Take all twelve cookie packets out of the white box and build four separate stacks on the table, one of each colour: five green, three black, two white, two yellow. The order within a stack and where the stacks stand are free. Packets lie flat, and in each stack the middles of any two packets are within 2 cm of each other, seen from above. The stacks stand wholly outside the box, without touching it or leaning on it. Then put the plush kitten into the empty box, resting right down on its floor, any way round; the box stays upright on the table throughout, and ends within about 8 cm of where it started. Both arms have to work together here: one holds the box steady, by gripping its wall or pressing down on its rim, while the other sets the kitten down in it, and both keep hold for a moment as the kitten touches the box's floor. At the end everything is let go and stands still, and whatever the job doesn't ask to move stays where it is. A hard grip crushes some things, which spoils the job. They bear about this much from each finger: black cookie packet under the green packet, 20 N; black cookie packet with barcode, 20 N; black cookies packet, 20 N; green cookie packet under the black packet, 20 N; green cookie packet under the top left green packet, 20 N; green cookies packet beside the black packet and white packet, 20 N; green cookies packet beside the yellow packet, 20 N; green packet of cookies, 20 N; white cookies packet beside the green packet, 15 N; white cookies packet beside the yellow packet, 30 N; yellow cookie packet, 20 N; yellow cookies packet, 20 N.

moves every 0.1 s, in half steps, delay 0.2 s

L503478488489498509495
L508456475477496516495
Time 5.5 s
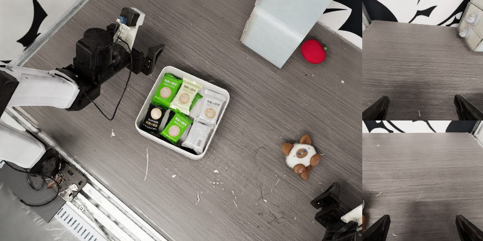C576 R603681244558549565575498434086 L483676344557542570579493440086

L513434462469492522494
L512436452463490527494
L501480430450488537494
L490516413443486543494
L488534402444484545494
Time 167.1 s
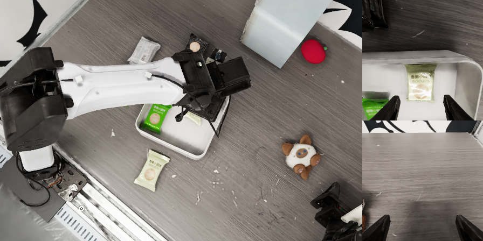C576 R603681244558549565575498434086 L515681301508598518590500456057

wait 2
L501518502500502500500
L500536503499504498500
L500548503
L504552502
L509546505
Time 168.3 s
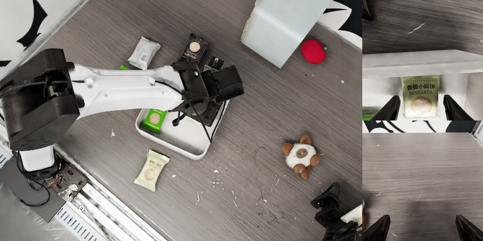C576 R603681244558549565575498434086 L514689301510598518588499453057

L498516504499500506495
L497516503499500506495
L498516504500500503494
L501516504500498503494
L498516504500498503494
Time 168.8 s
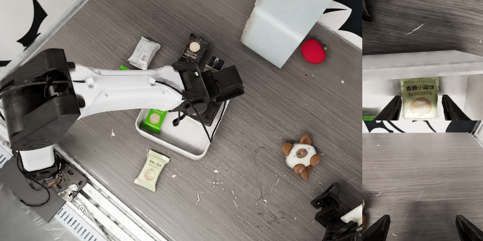C576 R603681244558549565575498434086 L514689301511598518588499453050

L497516503498498504494
L498512504500498503494
L500506503501498502494
L503502503500498500494
L501502502500500500495
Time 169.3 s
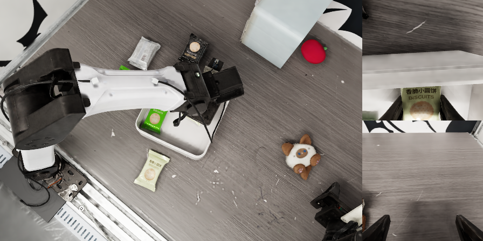C576 R603681244558549565575498434086 L514691301509598517588500453041

hold
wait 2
L500466500
L499428498
L498394494
L494370489
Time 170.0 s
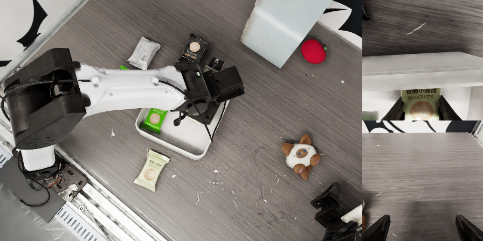C576 R603681244558549565575498434086 L515689301509598517589500454038

L471372464
L451380439
L433414420501498502500
L429442411
L431470427501494504500
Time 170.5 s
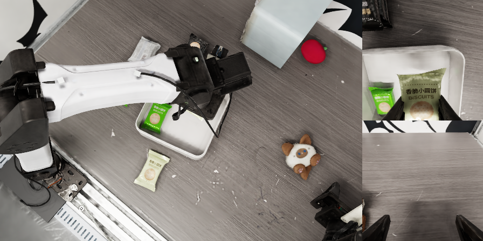C576 R603681244558549565575498434086 L513670296511598517588498453038

L435480434501492504500
L437480435503492500500
L443480438503492497500
L443476435503494497500
L443478435503492495500
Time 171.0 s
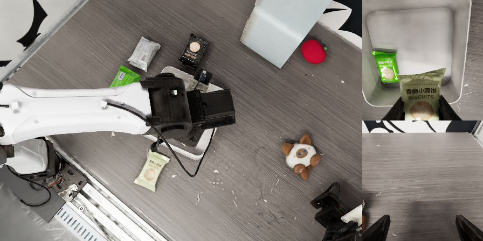C576 R603681244558549565575498434086 L502669281507598516588501453038

L445482441503492497500
L441486439503492497500
L441490439503490497500
L441494445503490497500
L446512451503492497500
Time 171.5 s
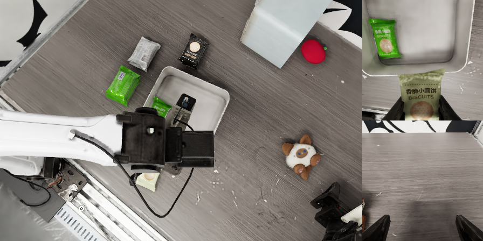C576 R603681244558549565575498434086 L494668268508598516589500454038

L454528465503490497500
L462536472505492496500
L479534483503494495500
L495524494502494490500
L503520500502496490500
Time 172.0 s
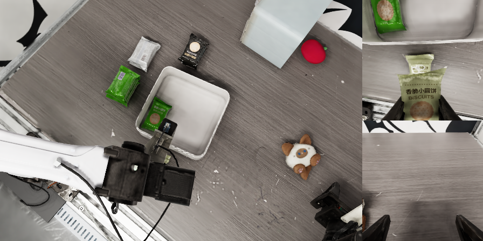C576 R603681244558549565575498434086 L486676259504598517589504455038

L501518502502498490500
L498516501502498493500
L496516501
L497512500
L496514501
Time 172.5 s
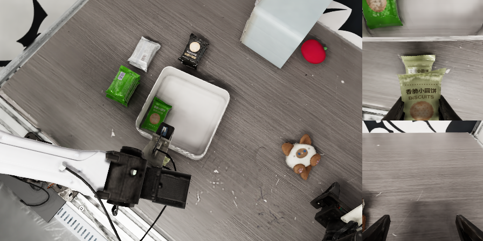C576 R603681244558549565575498434086 L486681259507598517590501457038

L494514502
L494510502
L493504501
L494498502
L491498502
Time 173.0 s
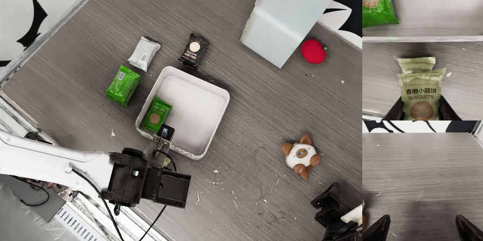C576 R603681244558549565575498434086 L487684259508598517590500457038

L490498503
L488498502
L491496502
L496494501
L497492503
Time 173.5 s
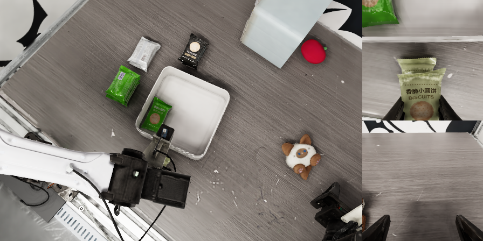C576 R603681244558549565575498434086 L486684259508598517591501457038

L496494501
L496496501
L496498501
hold
hold
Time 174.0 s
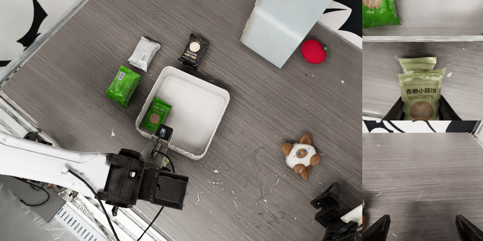C576 R603681244558549565575498434086 L486683259509598518591500458038

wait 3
L502512499
L502526499
L502524499500500500517
L506518498500500500517
L510510497500500497510
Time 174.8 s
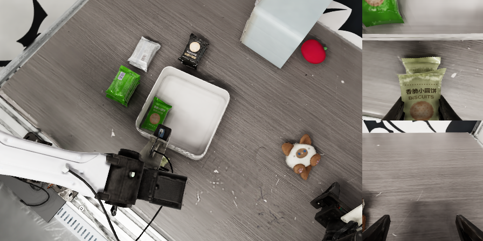C576 R603681244558549565575498434086 L484685260507598518591501458045

L510510497
L509510498
L506510498
L504472499
L502434499
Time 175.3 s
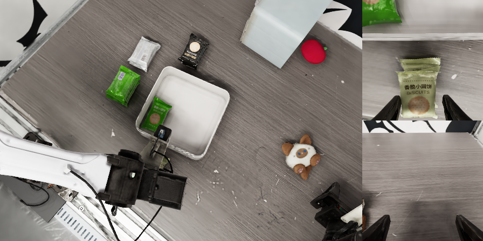C576 R603681244558549565575498434086 L485686259509598518591500458054

L503398510
L503376520
L494404551501500502495
L484440577501500507495
L481470582502504512494
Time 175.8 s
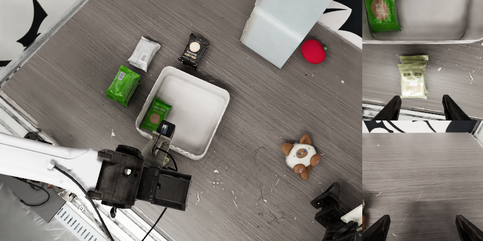C576 R603681244558549565575498434086 L489670261513598518591496459053

L489482578501508507494
L502484576498510501494
L506486572499510498494
L513494574497510497494
L520500573496512495494
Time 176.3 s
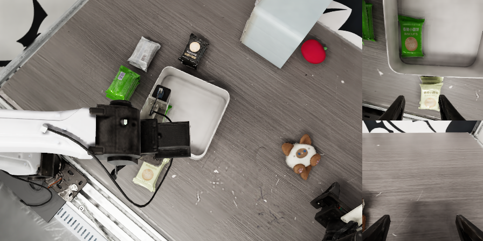C576 R603681244558549565575498434086 L485669279505598520593503464042

L522504569495510494494
L525526557497512493494
L527542543498512491494
L523552535497512493494
L519540521496510495494
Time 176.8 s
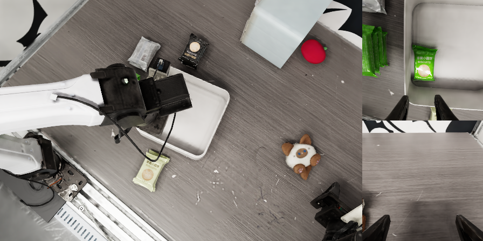C576 R603681244558549565575498434086 L486673293505598520593503463031

L520532512497508493494
L521528504498508491494
L514534502497506493494
L513532500498504494494
L513526500497504493494
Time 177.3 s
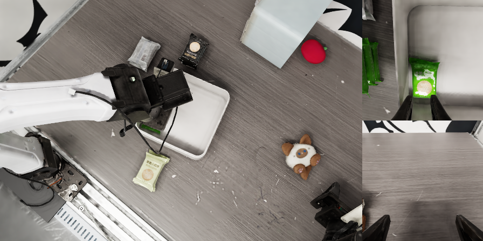C576 R603681244558549565575498434086 L486681295505598520592503461020

L514520502497504493494
L514518502498504494494
L513518500496504495500
L510520500496502495500
L507516499496502495500
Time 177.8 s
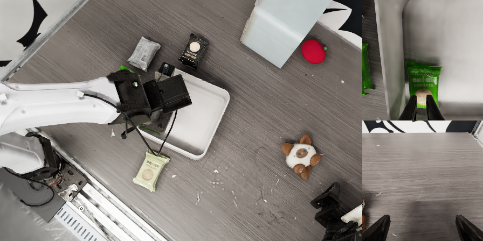C576 R603681244558549565575498434086 L487686295506598520592502460010

L508510501496502495500
L510504500496502495500
L510502500496502495500
L507502499
L507502499
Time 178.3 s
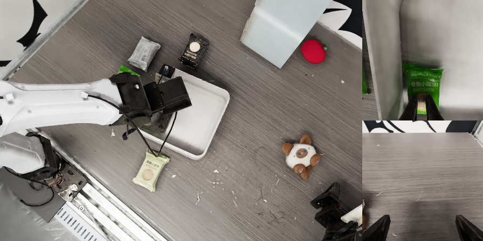C576 R603681244558549565575498434086 L487688295507598520592502460010

L504502499
hold
hold
hold
hold
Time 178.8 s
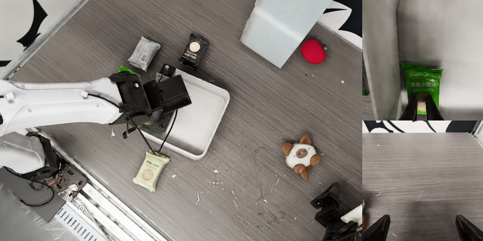C576 R603681244558549565575498434086 L488688295508598518591500460010

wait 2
L509502495
L518504491
L526504487
L536498487
L537498483
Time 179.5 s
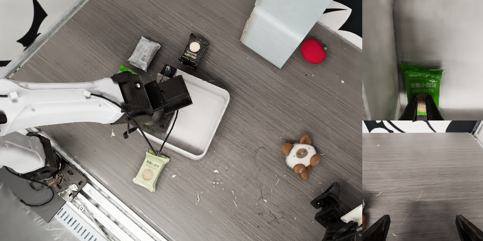C576 R603681244558549565575498434086 L488689295507598518591501459010

L539498482
L536498481
L537498483
L527498486
L517498492
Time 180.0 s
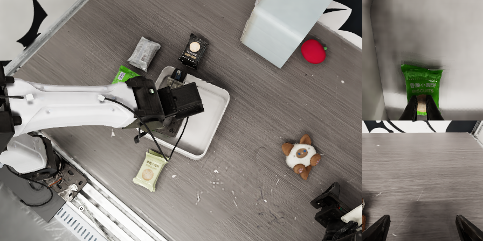C576 R603681244558549565575498434086 L495689292508598518591500458010

L503472497
L497446500
L496446501500498500540
L496450501502498499540
L499464498500498497529
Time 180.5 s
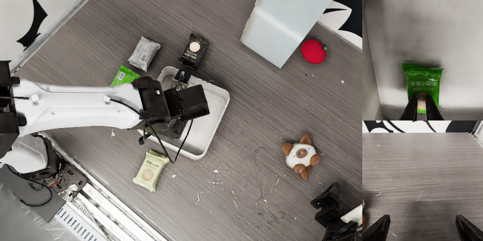C576 R603681244558549565575498434086 L496686292507598518591501458028

L499474498500498497508
L503474500
L506474501
L507474502503498495500
L507476502503498495500
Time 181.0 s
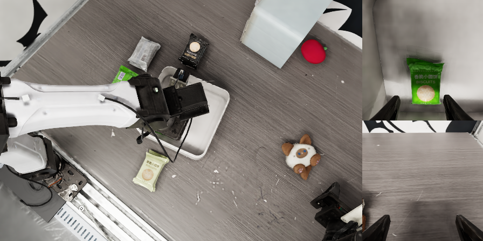C576 R603681244558549565575498434086 L494684291506598517591502458057

L507484502
L501494502
hold
hold
hold
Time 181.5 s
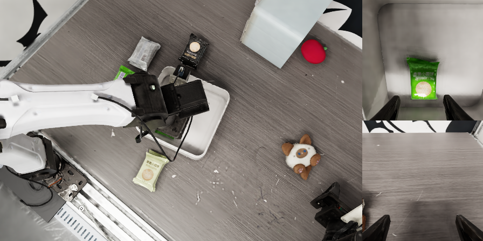C576 R603681244558549565575498434086 L495681292508598518591500459057

hold
L505518503
L510536502500498500500
L510550502
L503566500
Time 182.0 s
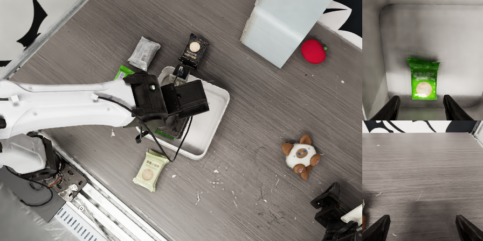C576 R603681244558549565575498434086 L496682292509598519592499460057

L496564498
L499556498
L502538499
L500528500
L496522498
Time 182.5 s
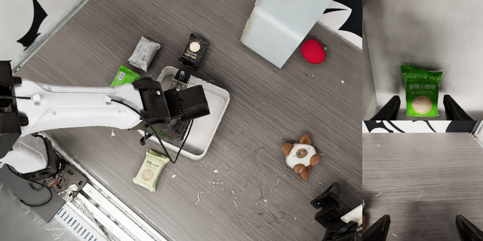C576 R603681244558549565575498434086 L497689292509598519592499460057

L493518498
L492518496498500504495
L490520498498500504495
L492520496498500504494
L491520495499500506494
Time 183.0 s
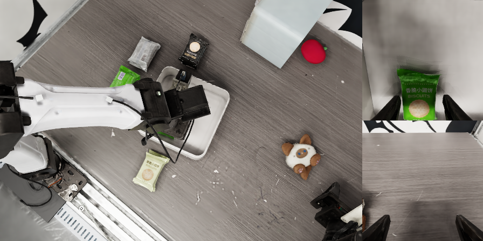C576 R603681244558549565575498434086 L498689292510598519592498461053

L491520495499500506494
L490518498498500504494
L493514498498502504494
L499506498498502501494
L499504498498502501494
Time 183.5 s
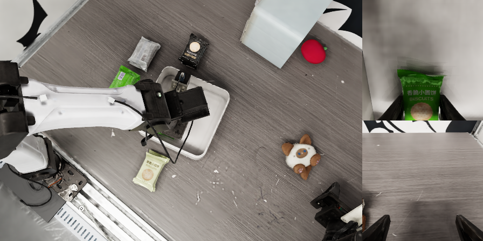C576 R603681244558549565575498434086 L496691292508598519592500461042

L499502498498500501495
hold
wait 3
R489484512491486502500
R479468522484472505500
R471456531478462505500 L502472499
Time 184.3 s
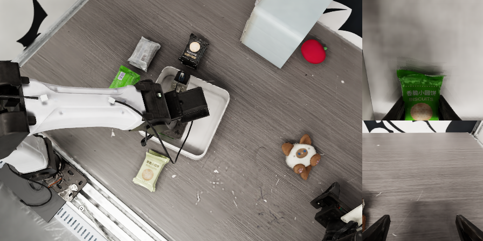C576 R603682244558550565575498434086 L496691292508598519592500461038

R465456533477458506500 L502442499
R463488517473464508500 L503430500
R454510513470462511500 L504410502
R451510516469462512500 L500396503
R455498521475464510500 L497396503
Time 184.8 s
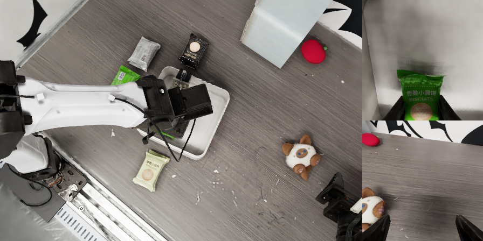C576 R600672251543556570587493451086 L497686292506598517592502461038

R458494524476462509500 L485394510
R450504524473458508500 L468398515
R454512519476462509500 L465412518
R451518519475462510500 L450428530502504499500
R450524517472460510500 L435444537503506497500
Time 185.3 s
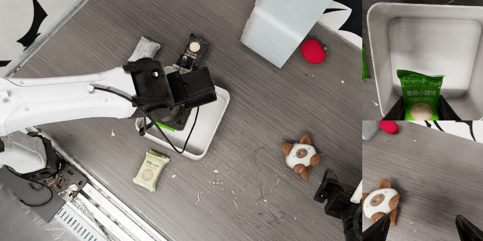C576 R595669257528566570595491471086 L496670294507598517593501462038

R454520519476464509500 L433456538503508497500
R452520523476462509500 L428468538503508497500
R446524523475460510500 L428478538502510499500
R451524522476462509500 L434484535502510499500
R448526521476462509500 L434486540502512496500
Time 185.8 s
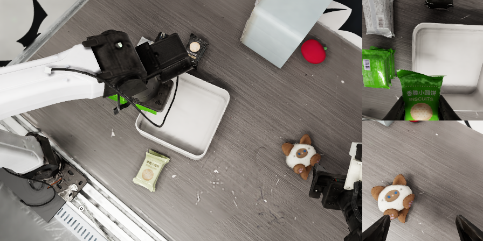C576 R589671262512575565599491492086 L484665303506598518593501462038

R448528518478464510500 L441488535502514496500
R450526517478464510500 L445492534503514495500
R458522508482472509500 L468488523505514493500
R463518504483476508500 L480498516507512492500
R464516503485478510500 L488504514507510492500
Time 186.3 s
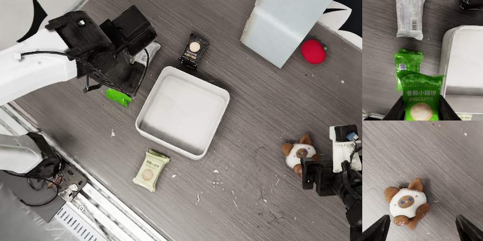C576 R584674268499582557599494511086 L471666310504599515592502461038

R465516508486478508500 L490508516507506492500
R465516505486480508500 L494502515508506491500
R467514501486482508500 L500498516508504491500
R470512501489484509500 L498496514508504491500
R473512501489486509500 L498496514508504491500
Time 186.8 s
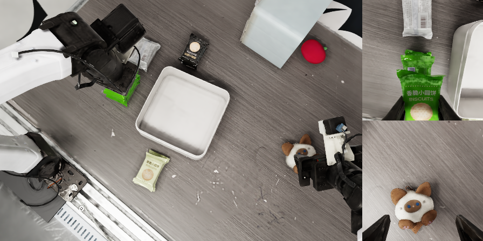C576 R581676270493585552598496521086 L468670311504599514591502458038

R472512500489486509500 L497498512508504491500
R472512500489486509500 L497496512508502491500
R475510497492488509500 L502490512508502491500
R476510496493490508500 L503484510509502492500
R479510493493492508500 L505482509509502492500
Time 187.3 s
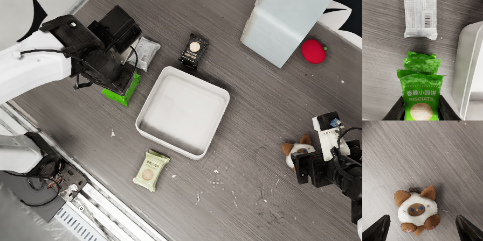C576 R579676271489587549597497526086 L466673313505599514591501458038

R481508495493494508500 L503482507509502492500
R481508495493494508500 L503482507508502494500
R482508497495494507500 L502482506508502494500
R485506497497496505500 L502484506506502495500
R489504496498496504500 L501490504505500496500
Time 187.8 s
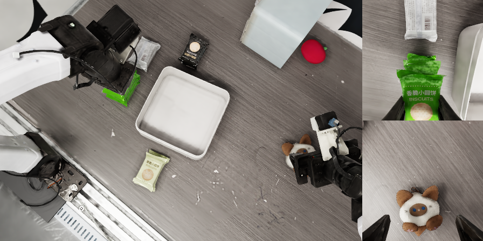C576 R578677271487587547596499528086 L467672313507598516590500457038

R493502498 L500496503
hold
hold
hold
hold
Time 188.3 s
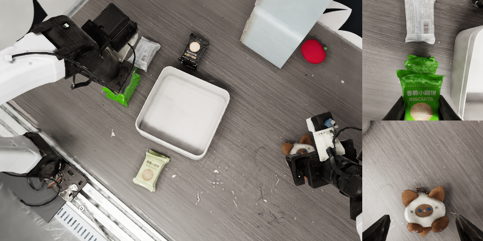C576 R576677271485587546596501529086 L467671314509598518590500457038

R501520507500494500500 L500514500
R500538513500486500500 L500526500
R502556512500486500500 L500524500500500500518
R503560510503490497500 L503512503500500500518
R505548509506496498500 L505504506502500499511
R504544505506498498500 L504502505
R503530503 L507474502
